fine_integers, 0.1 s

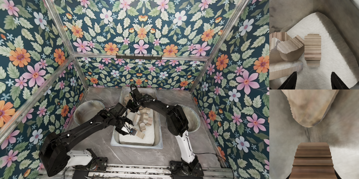R 376 100 106, 15 56 -82, -21 -79 -57, 37. L 186 68 154, 3 -57 -82, -80 47 -36, 56. Camera -118 34 865, 69 2 -72, 4 -100 1
37603,9967,10585,-25105,3338,-1010,3736,18564,6771,15401,12658,-24804,7988,5594

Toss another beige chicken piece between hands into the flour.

37660,10251,10164,-25231,3393,-890,5372,18571,6776,15400,12668,-24797,7987,5566
